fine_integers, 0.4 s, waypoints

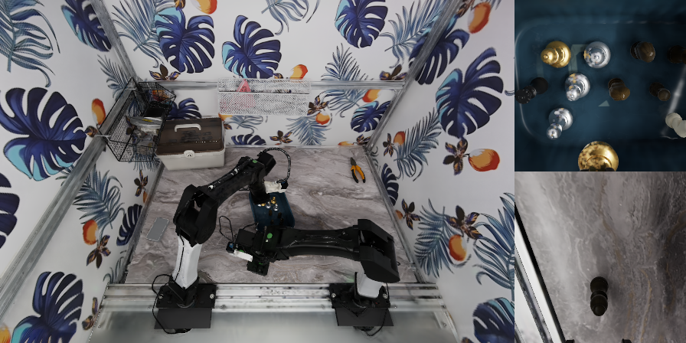R 96 61 84, 5 20 -98, 97 -26 0, 27. L 338 33 109, 5 -20 -98, -97 -23 0, 12. Camera -127 58 887, 62 0 -78, 0 -100 0
9609,6145,8397,-23836,-18312,-2471,2715,33792,3349,10863,23628,-18631,2470,1165

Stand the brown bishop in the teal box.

9892,6890,3925,-23870,-18361,-2337,2794,33707,3451,5033,23691,-18592,2343,644
